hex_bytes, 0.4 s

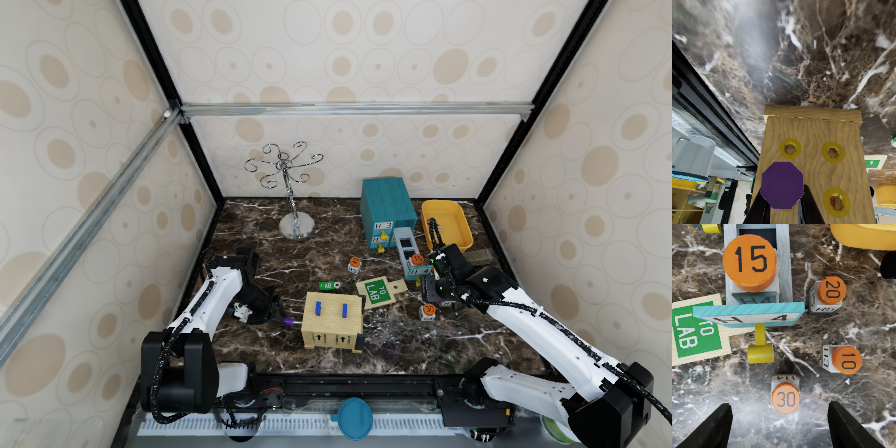R 283 719 373, 0 88 48, 100 -2 4, 64. L -147 763 299, 51 85 -14, 9 10 99, 17. Camera 883, 0 76 65, 100 -1 0

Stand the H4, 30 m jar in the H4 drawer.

63485787781C81D8034E8800800800800800800FFF
